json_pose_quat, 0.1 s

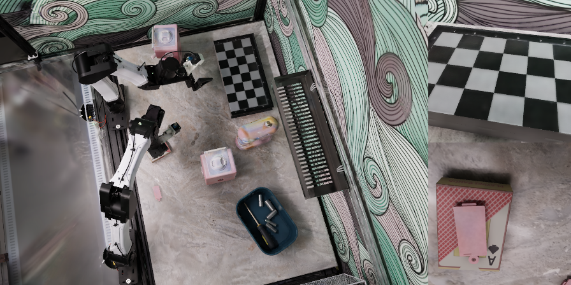R 164 82 105, 2 -6 -100, 51 -86 7, 45. L 385 382 122, 91 24 -34, 26 -97 2, 93. Camera 343 -236 1417, 3 23 -97, 99 -13 0
{"right": {"position": [0.164, 0.082, 0.105], "rotation": [0.034, 0.964, 0.263, 0.003], "gripper": 0.045}, "left": {"position": [0.385, 0.382, 0.122], "rotation": [0.068, -0.812, -0.112, -0.569], "gripper": 0.093}}

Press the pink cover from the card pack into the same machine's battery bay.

{"right": {"position": [0.152, 0.098, 0.107], "rotation": [0.004, 0.963, 0.270, -0.005], "gripper": 0.046}, "left": {"rotation": [0.069, -0.812, -0.112, -0.569]}}
